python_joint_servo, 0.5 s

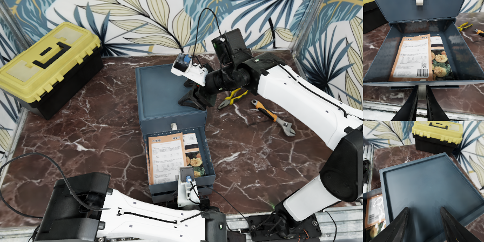R joints 27 89 79 -41 -29 -36, 327 -43 236, 27 70 -66, 95 -31 6, 63. L joints -98 114 81 -78 -54 -112, 92 -19 116, 81 9 -58, 8 -100 -5, 13. Camera -121 1 777, 55 -4 -83, -7 -100 0
right.servo_j([0.473, 1.547, 1.384, -0.707, -0.502, -0.631])
right.gripper.move(0.063)
left.servo_j([-1.719, 1.994, 1.420, -1.354, -0.934, -1.948])
left.gripper.move(0.013)

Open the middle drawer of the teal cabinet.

right.servo_j([0.475, 1.565, 1.355, -0.758, -0.459, -0.637])
left.servo_j([-1.739, 2.016, 1.450, -1.370, -0.933, -2.015])
left.gripper.move(0.000)
